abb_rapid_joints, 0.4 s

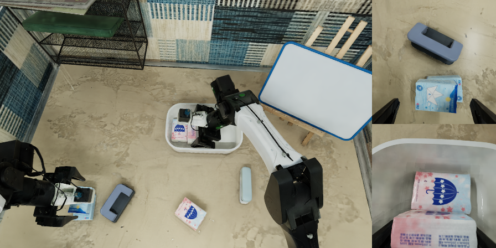R joints 24 146 129 -59 -35 -67, 458 -1 32, -7 61 -79, 100 9 -2, 91. L joints 17 77 54 -68 22 107, 214 303 98, 7 -37 -93, -100 -2 -7, 91. Camera 145 -3 762, 42 4 -91, 8 -100 -1
T_ROB_R: MoveAbsJ [24.0,146.5,129.4,-59.1,-35.3,-67.0], vmax, fine, tool0;
T_ROB_R: g_MoveTo 90.8;
T_ROB_L: MoveAbsJ [16.7,76.8,53.9,-68.3,22.2,106.9], vmax, fine, tool0;
T_ROB_L: g_MoveTo 91.0;

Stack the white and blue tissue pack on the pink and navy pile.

T_ROB_R: MoveAbsJ [24.1,145.2,129.1,-58.6,-34.9,-66.9], vmax, fine, tool0;
T_ROB_R: g_MoveTo 91.9;
T_ROB_L: g_MoveTo 91.6;
